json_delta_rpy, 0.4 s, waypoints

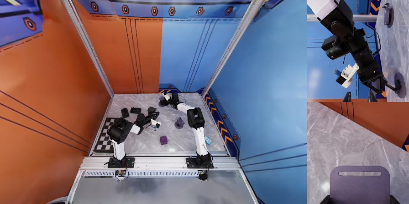R 595 -47 80, 61 66 -44, 73 -69 -2, 58. L 368 15 147, 56 -83 -1, -1 1 -100, 18. Camera -114 55 885, 64 0 -76, 0 -100 0

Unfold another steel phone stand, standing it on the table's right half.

{"right": {"position": {"x": -2.1, "y": -1.6, "z": -0.1}, "rotation": {"roll": 0.1, "pitch": 0.6, "yaw": -0.3}, "grip": 0.87}, "left": {"grip": 0.19}}
